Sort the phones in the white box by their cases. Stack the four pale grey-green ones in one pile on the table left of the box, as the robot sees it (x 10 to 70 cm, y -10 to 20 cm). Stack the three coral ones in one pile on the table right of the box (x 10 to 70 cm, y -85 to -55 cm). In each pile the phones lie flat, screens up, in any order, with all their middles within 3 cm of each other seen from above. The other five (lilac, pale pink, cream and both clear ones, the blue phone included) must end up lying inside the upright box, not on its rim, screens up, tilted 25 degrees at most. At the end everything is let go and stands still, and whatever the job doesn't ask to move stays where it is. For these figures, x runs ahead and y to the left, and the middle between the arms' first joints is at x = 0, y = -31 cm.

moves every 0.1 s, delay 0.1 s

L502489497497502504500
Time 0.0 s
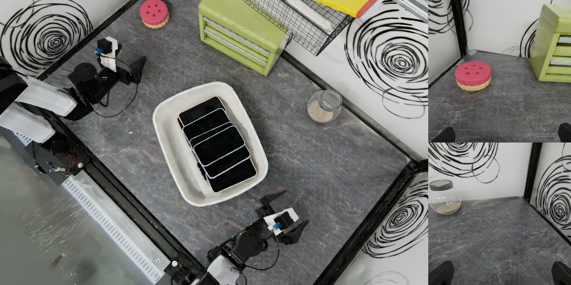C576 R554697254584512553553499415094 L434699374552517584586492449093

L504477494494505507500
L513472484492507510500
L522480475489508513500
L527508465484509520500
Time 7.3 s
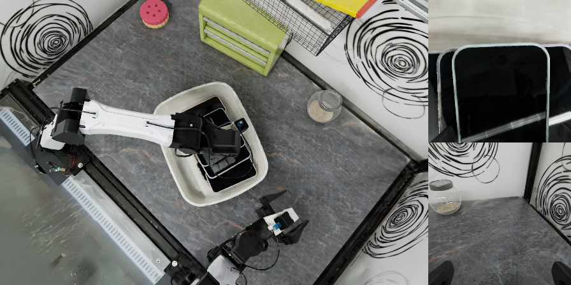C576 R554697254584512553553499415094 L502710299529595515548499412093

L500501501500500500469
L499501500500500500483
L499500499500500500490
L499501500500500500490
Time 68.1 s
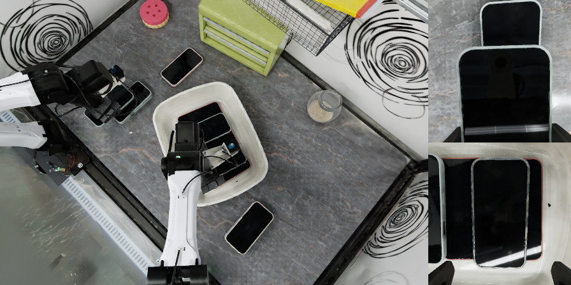C576 R496707284530594515546500411093 L416707332513597521574504433074

L512498504504501490490
L512498504504501490490
L512498503504501491490
L511500503504500491490
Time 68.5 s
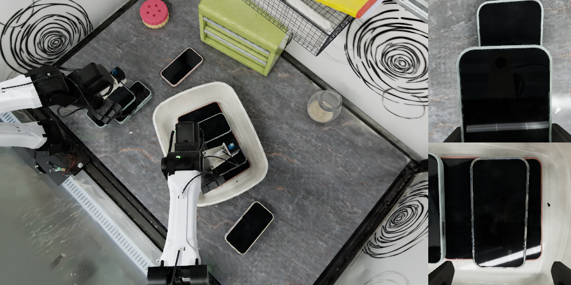C576 R496707283530594515546499411093 L417710332515597521574504433074

L511498503503500491490
L511495503503500491490
L511492503503500491490
L511491503503500492490
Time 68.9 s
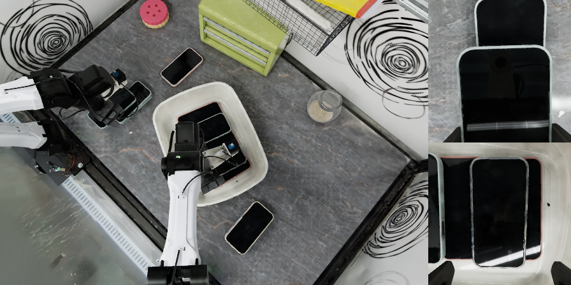C576 R496707283530594515546499411093 L417712332515597521574503433074

L510491502503500492490
L510491502503500492490
L509492502503500493490
L507494501502500495490
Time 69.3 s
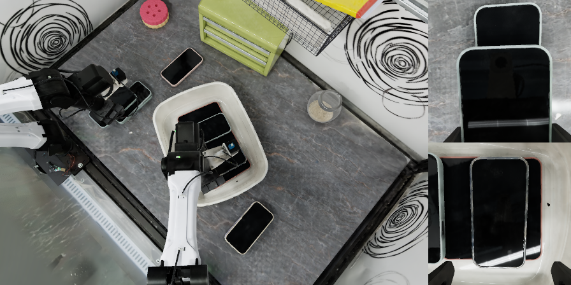C576 R496707283530594515546499411093 L418710333519595523574502433074

L504498500
hold
hold
hold
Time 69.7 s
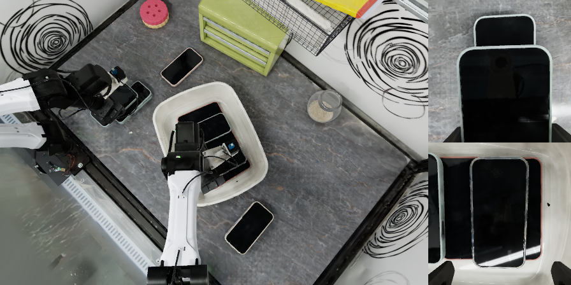C576 R496707283530594515546499411093 L419710333522595524574500433074

hold
hold
R507504505 L506500506
R515509510 L512501512
R523515516 L519503518
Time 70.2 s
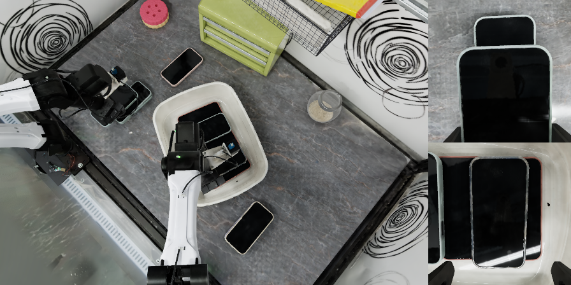C576 R496707283530594515546499411093 L419710333522594524575500433074

R529518521 L525501524
R524517521504499500500 L525500524502501497490
R517516520505499500500 L523502521503502496490
R509513516505498500500 L516505513503502496490
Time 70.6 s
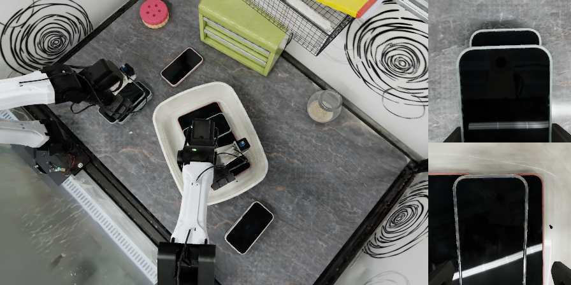C576 R504715286530595511544496410093 L424714338519596522575501434074

R505514511504498500500 L510508509502501497490
R502512508503499500500 L506510506
R502511507503499500500 L502513504
R503507508503500500500 L500511503
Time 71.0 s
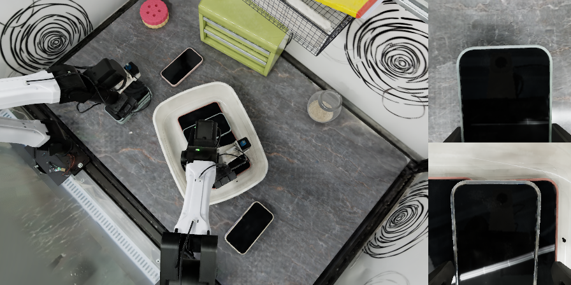C576 R505719287530595512545497411093 L427716340523594524575499433074

R503504507503500500500 L500508503
R502501507503500500500 L500504504
R502500506503500500500 L500503503
R502501506 L499503503
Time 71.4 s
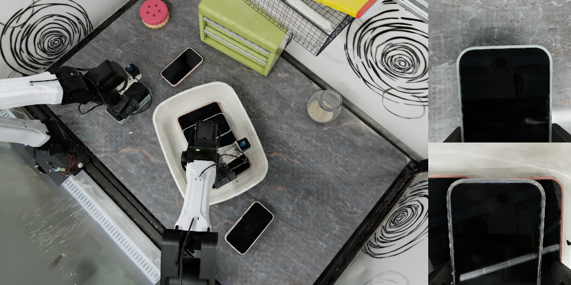C576 R505721288530595512545497411093 L428717340523594524575499433074

R503500505 L499503502
R503500505 L498503502
R502500504 L498503501
R502500502 L499501501
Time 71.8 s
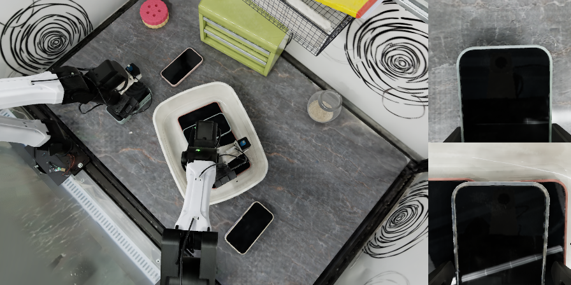C576 R505721289530594514545498411093 L427718340523594524575499433074

hold
R501500500500500501468 L500501500500501501521
R500500500500499501468 L500500500500500500521
R500500500500499500483 L500500500500500500515
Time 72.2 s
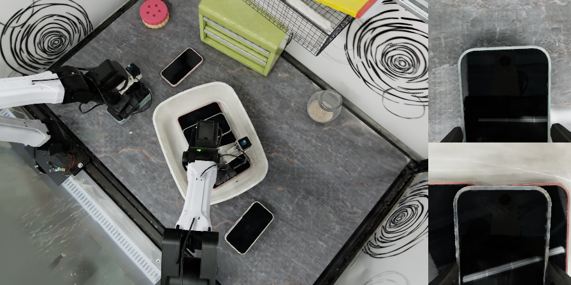C576 R505721289530594515545499411077 L428718341523594524574499433086

R500500499499500500487
R500500499499500500487 L498501499
R500500499500500500487 L498501499
R500487500 L498489499
R500474500 L498477499
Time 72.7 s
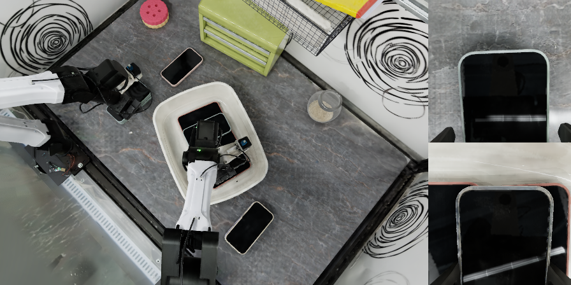C576 R505721289530594515546500411075 L428718341523594525574499433093

R500460500 L500463498
R500446501 L502453499
R502437500504500499490 L506454493500502501500
R503433496505500499490 L508460487499505503500
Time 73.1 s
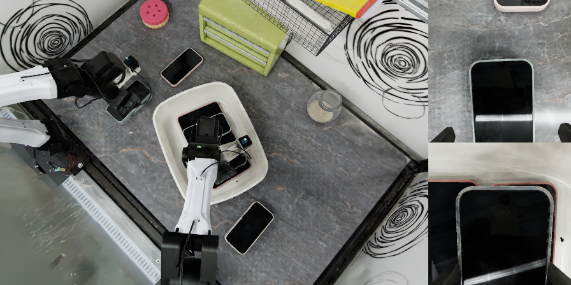C576 R505715288529595511546497411075 L429708342525594526574499433093

R505437484504499499490 L515470481498506504500
R507444476502497499490 L520477479498507504500
R508453467502495499490 L525486478498506504500
R508459463502493499490 L527490478499505504500
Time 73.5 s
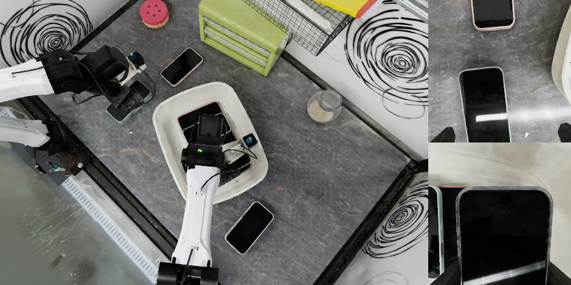C576 R507701284528595513547498412075 L437697337527594523568499426093

R508469458503491498490 L530493479500504503500
R508478455502490499490 L532494480500504502500
R508485455501490499490 L533496481501504501500
R508487458502490499490 L534496481501504500500
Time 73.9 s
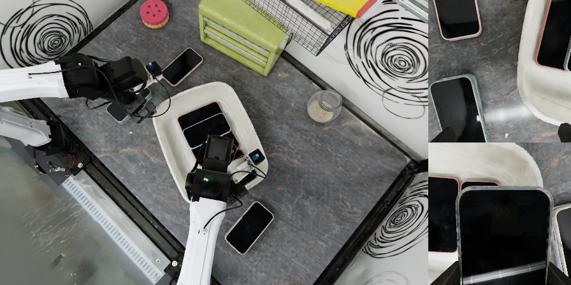C576 R510694270527595515553498415075 L448696330526595519561499421093

R507488460503489498490 L535496480501504500500
R507489460504488498490 L537495481501505500500
R508489461504488498490 L538495481501505499500
R508490461503488499490 L537496481501505500500
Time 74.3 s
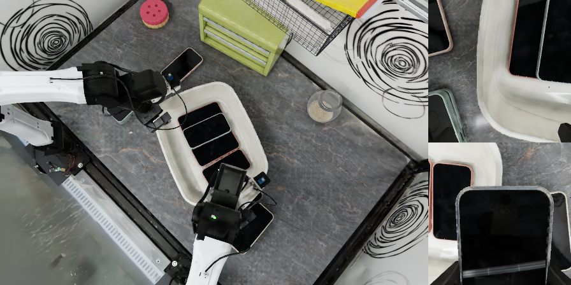C576 R513693255525595517560498420075 L459696324527595517555499416093

R507492462503488499490 L536497480501505500500
R506495462502487499490 L536497480501505500500
R505502463502486499490 L535501480501505501500
R504507467503486499490 L532503481501505501500
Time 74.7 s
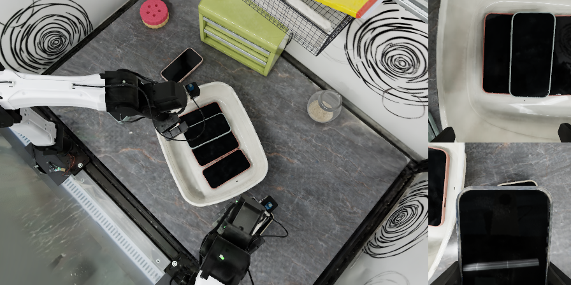C576 R517693241524595519565499424075 L472696317529594515548499412093

R501505480503488498490 L521504486501503501500
R499509492503489498490 L514510489
R499511501504491497490 L511512492
R501514502505495498490 L514514493
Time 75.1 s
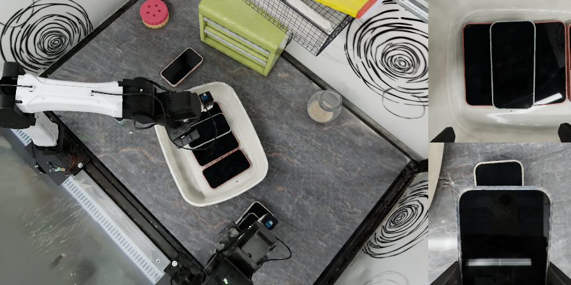C576 R517698231521596519570499429075 L479699313529595513544499410093

R504509503506497496490 L514512493
R507503508507498495490 L512510495
R507501510507498495490 L509507497502499498500
R507501510507499495490 L506507498
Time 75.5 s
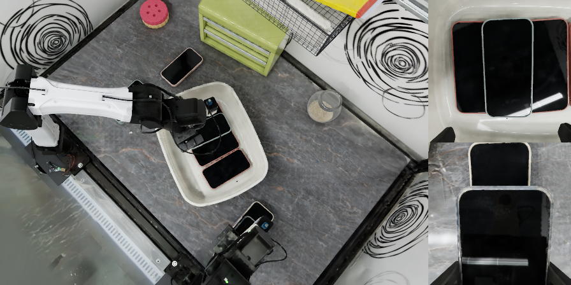C576 R516704229519596519572499431075 L481703312528595513544499410094

R506501510506500496490 L503511498
R506500509506500496490 L501514498
R506499510506500496490 L500516498
R505499509506500496490 L500515498
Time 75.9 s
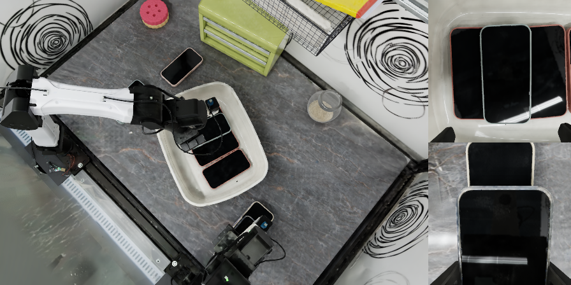C576 R516707230519596519573499431075 L483704312530594514544499410094

R505497509506500496490 L500512498
R505494509506500496490 L499509497
R505492509506500496490 L499508497
R505492509506500496490 L498507498
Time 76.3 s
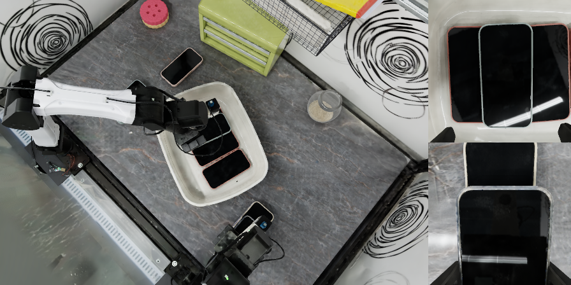C576 R516709230520596519573499431075 L483705312530594514544499410094

R505492509506500496490 L498507498
R505492509506500496490 L498507498
R504493507505500497490 L498507498
R503495505503500498490 L498505499
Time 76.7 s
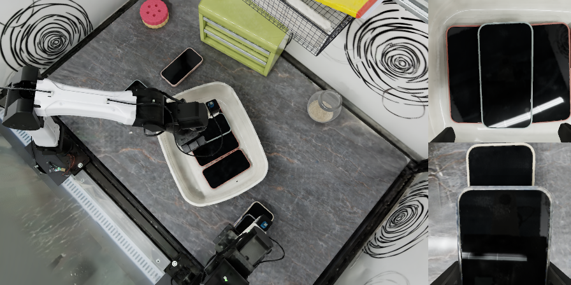C576 R517708231522595522573499432075 L483706311530594514544500410094

R501497503 L499502500
R501498502
R501498501
R501498501
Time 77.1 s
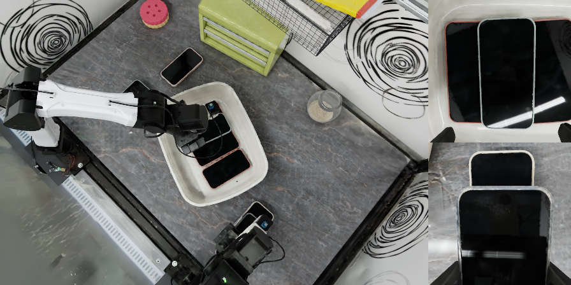C576 R518707231523594524573500432075 L482707311529595515545501411094

R501498501
R501498501
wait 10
R505501506 L508504503498500499500
R510501512 L516509507497500498500
R517501520 L526516510496501497500
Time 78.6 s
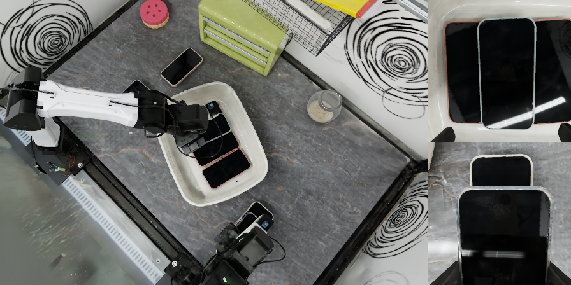C576 R518706232523594524573500431075 L482708311528595515545501411094

R521502524501499499490 L532518512495502496500
R518506521 L528517512495502496500
R514509516502499498490 L522515508496502496500
R508512510502499498490 L514512503497502496500
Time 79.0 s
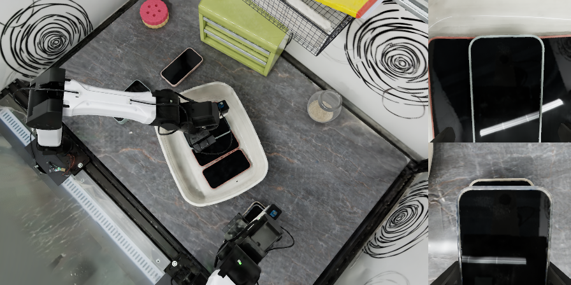C576 R524709238521595523573500431075 L490716314528595512545497411094

R503515505 L510510500498502496500
R500517501 L507509500499501497500
R496520498 L503512500
R496518497 L500514500
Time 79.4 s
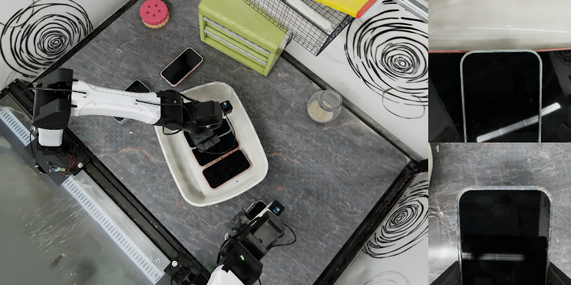C576 R526711240524594525573500431075 L493718315532594510544495411094

R496514497 L497513500
R496511498 L497509500
R495510497 L497506500
R494510496 L497505500
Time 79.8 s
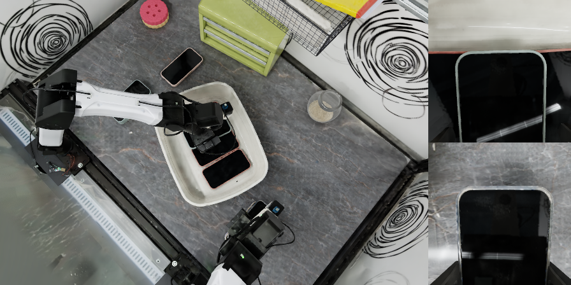C576 R527712241524594526573500431075 L494721315532594510544495411094

R494510495498499502490 L497505500
R494510495498499502490 L497505500
R494508496 L498503500
R497505498 L498503500
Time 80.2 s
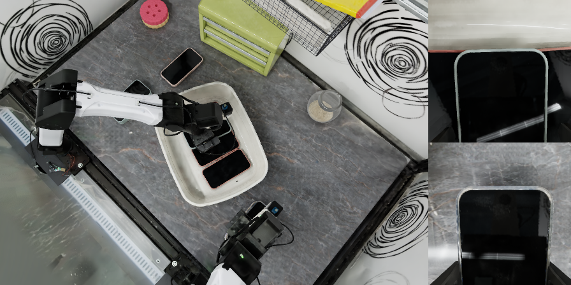C576 R526714240523594525573500431075 L493721314532594510544495411094

R499502500 L498503500
R500501500500499500519 L499503501499501500469
R500500500500500500519 L498503501499500500469
R499500499500500500514 L499502498498501500483
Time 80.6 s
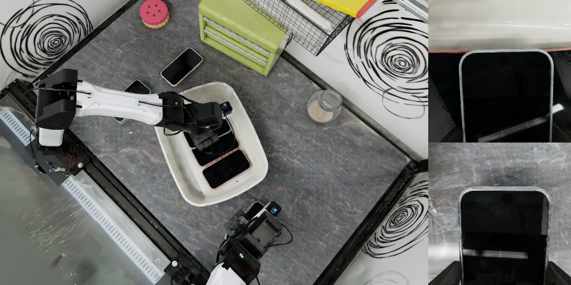C576 R525715240523594525573500432086 L493722316532594511544496411077

R498501498 L500502495498501500490
R498501497 L500501495498501500490
R498501497 L500502495498501500490
R498489497 L500489496
R498476498 L500476496
R498462500 L499461496
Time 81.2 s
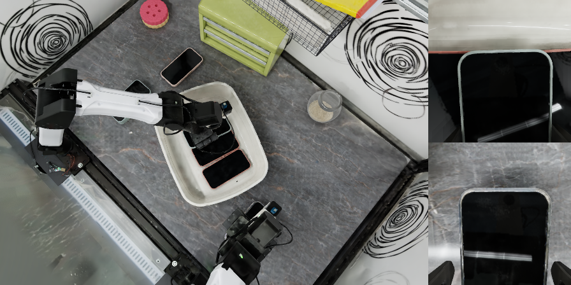C576 R525714240523594525573500432093 L493722316532594511544496410074

R500452503 L499447496
R494456508 L498436500
R487463511498502502500 L497427503502499496490
R480476518497505502500 L487426506502498495490
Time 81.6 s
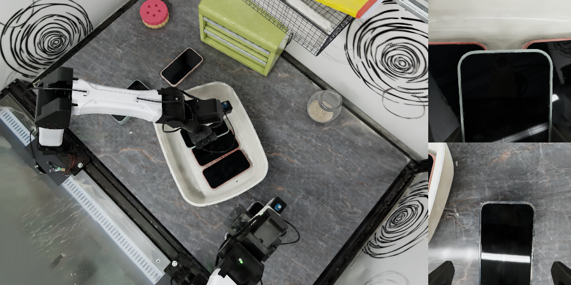C576 R525700243524593528575501434093 L491716314527596507543495410074

R479485523497509501500 L479426509503498494490
R480493526497511500500 L470433512503495494490
R483496528499514498500 L464442514503493495490
R487495531500516497500 L457457515503491497490
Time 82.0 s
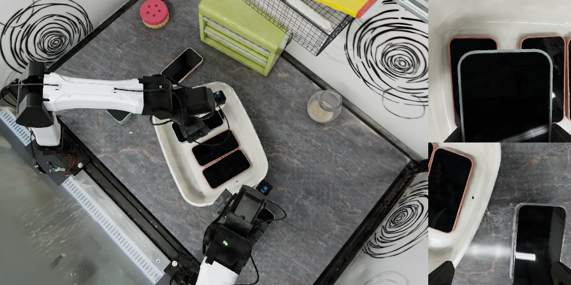C576 R516696253521594526576501435093 L485702315529596508544494411074

R488494533502516496500 L453467515504490499490
R490493536503516495500 L453473516504489498490
R490492537504516495500 L455473517505489497490
R490492539504515494500 L456473518505489496490
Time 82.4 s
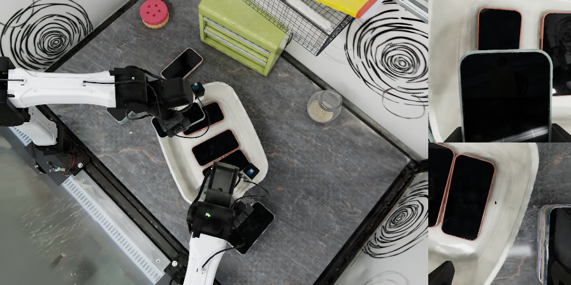C576 R508697263523594523571500429093 L471698318525596509550495414074

R489492540504515494500 L457474519506488495490
R488493540504514494500 L457477518506488496490
R488494539504514494500 L457479518506488496490
R489495537503514494500 L457480518506489497490
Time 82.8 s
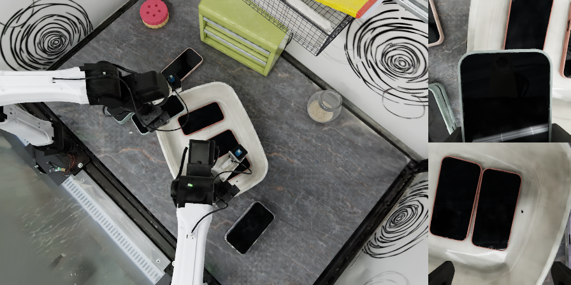C576 R501696276528593523565500424093 L456696322524596513558496419074

R488495536503514495500 L456481518506489497490
R488495535502513495500 L455481518506489497490
R487496534502513494500 L455483517506489497490
R487497533501512494500 L455486517505489498490
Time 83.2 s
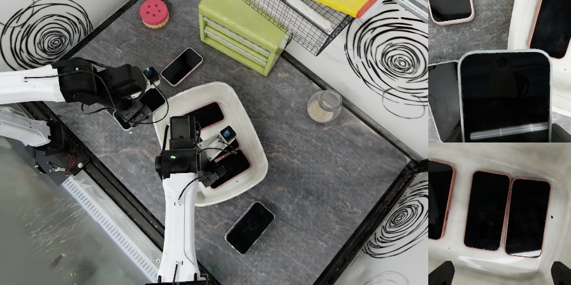C576 R494696290531592524558502419093 L443695326523596516565497424074

R487499532500512494500 L455489517505489498490
R488500532500512494500 L455494516505491499490
R488500531500512493500 L456499515506493499490
R488503530499511493500 L464509512505496499490
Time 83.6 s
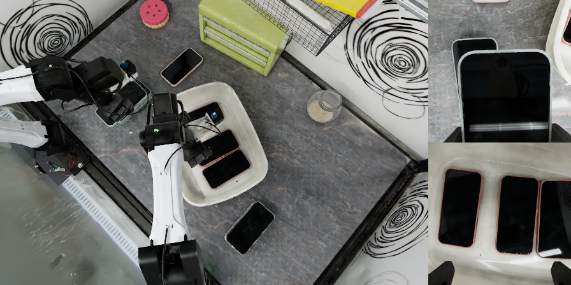C576 R487696301533591524553503415093 L430696329522596519572497431074

R488504529499511493500 L473517510505498499490
R489509528498510493500 L488521508505500498490
R491512525498508493500 L500518508505501496490
R497510513497506494500 L509505509506501493490
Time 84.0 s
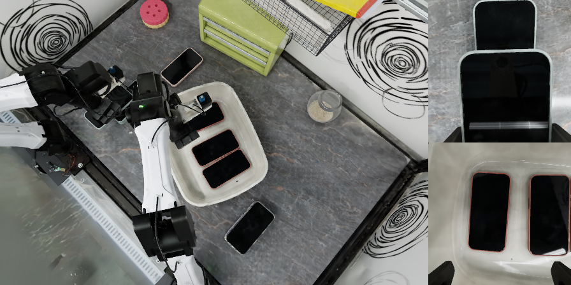C576 R479697316536590523546504411093 L417706330516597519575501434074

R500514507496505494500 L512493510507500492490
R503516504497504494500 L512486510507500493490
R502517507498503494500 L510485509506500494490
R502518505498502494500 L507486508505499495490
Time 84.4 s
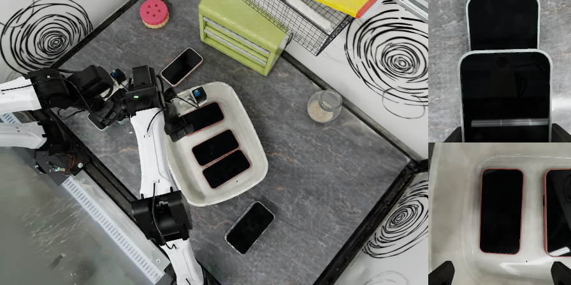C576 R476701320538590521543503410093 L418710331518596520574500433074

R503516505499502495500 L506486507505499495490
R505513504500502495500 L505487507505499496490
R506512503500502495500 L505489506504499497490
R507514501499502495500 L504491505503499498490
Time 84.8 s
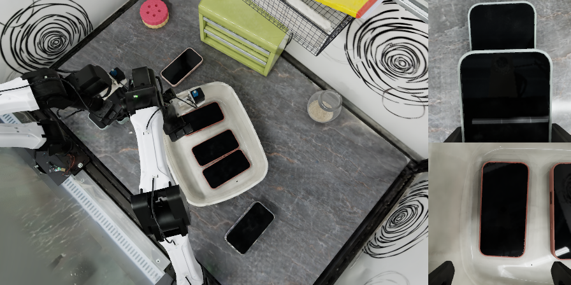C576 R475705321538590520543502410093 L419708331520595522574500433074

R507517499498502495500 L503493504
R507518498498502495500 L502496503
R507517499498502495500
R507513499498502495500
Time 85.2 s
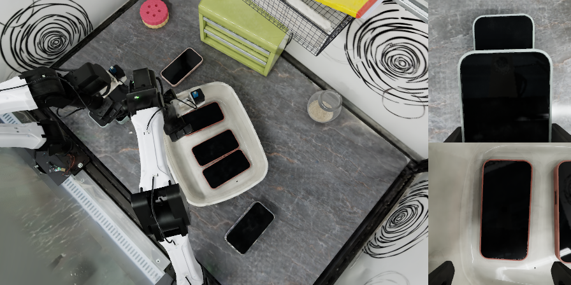C576 R475707321538590521543502410093 L420706333522595524575500433074

R507510499499502495500
R507510498498502495500
R507509498498502495500
R507507498498502495500
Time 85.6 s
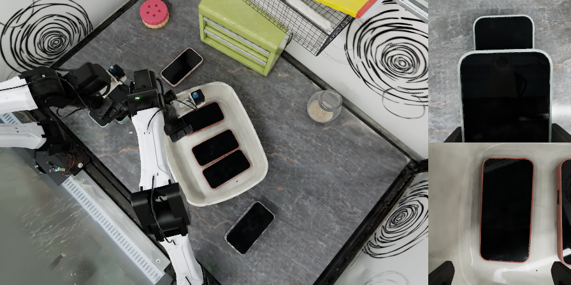C576 R475708321538590521543503410093 L420706333522595524575500433074

R507507498498502495500
R506507498498502495500
R505505498499502496500
R503501498
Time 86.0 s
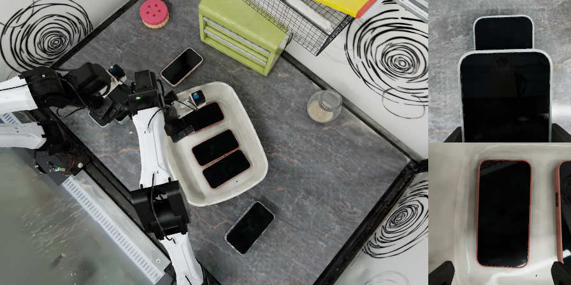C576 R476710321541589519542500409093 L420706333522594524575500433074

R502498499
R500498499
R500498499
hold
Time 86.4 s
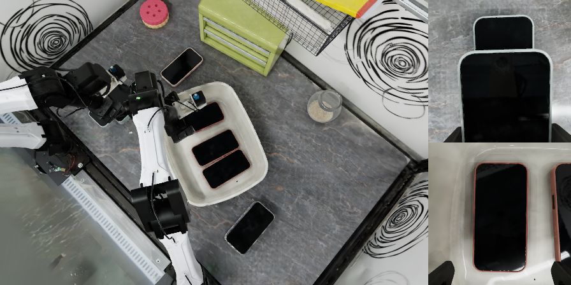C576 R477711321543588519541499409093 L420706333522594524575500433074

hold
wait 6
R508502505501500499500 L506501506
R518506510501500498500 L512501512
R529511515502501496500 L519503520
